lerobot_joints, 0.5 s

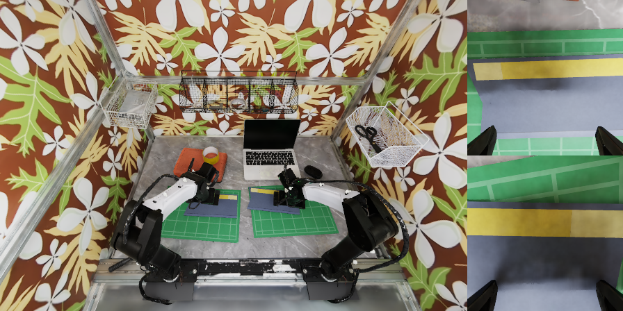R joints 24 94 50 -35 5 30, 282 -190 19, 21 -1 -98, -11 -99 -1, 93. L joints -24 88 56 -47 -4 -20, 275 194 68, 20 -1 -98, -8 -100 -1, 94. Camera -115 68 878, 63 -1 -78, 0 -100 1
{"right_j1.pos": 24.2, "right_j2.pos": 94.2, "right_j3.pos": 50.2, "right_j4.pos": -34.5, "right_j5.pos": 4.9, "right_j6.pos": 30.0, "right_grip.pos": 99, "left_j1.pos": -24.3, "left_j2.pos": 87.8, "left_j3.pos": 56.1, "left_j4.pos": -46.8, "left_j5.pos": -4.1, "left_j6.pos": -19.8, "left_grip.pos": 100}

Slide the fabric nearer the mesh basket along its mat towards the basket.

{"right_j1.pos": 11.0, "right_j2.pos": 92.2, "right_j3.pos": 44.9, "right_j4.pos": -34.0, "right_j5.pos": 3.2, "right_j6.pos": 13.3, "right_grip.pos": 100, "left_j1.pos": -24.3, "left_j2.pos": 87.8, "left_j3.pos": 56.1, "left_j4.pos": -46.8, "left_j5.pos": -4.1, "left_j6.pos": -19.8, "left_grip.pos": 100}
